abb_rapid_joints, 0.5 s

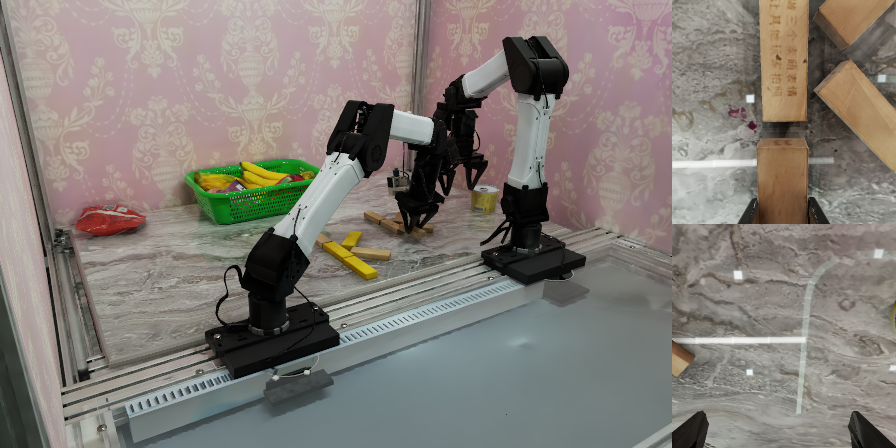R joints -8 89 62 -63 0 -8, 256 -342 96, -1 -1 -100, 0 -100 1, 85. L joints -69 146 131 -69 -13 -69, 214 -165 37, 25 -2 -97, 0 -100 2, 24. Camera -706 584 492, 81 -47 -36, -50 -86 -1
T_ROB_R: MoveAbsJ [-8.2,88.8,62.0,-63.1,0.1,-8.5], vmax, fine, tool0;
T_ROB_R: g_MoveTo 84.6;
T_ROB_L: MoveAbsJ [-69.2,145.7,130.9,-69.0,-13.1,-68.8], vmax, fine, tool0;
T_ROB_L: g_MoveTo 23.9;

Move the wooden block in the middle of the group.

T_ROB_R: MoveAbsJ [-9.0,87.5,62.6,-64.2,-0.6,-9.6], vmax, fine, tool0;
T_ROB_R: g_MoveTo 85.4;
T_ROB_L: MoveAbsJ [-69.3,144.9,130.3,-69.8,-14.6,-68.7], vmax, fine, tool0;
T_ROB_L: g_MoveTo 12.2;
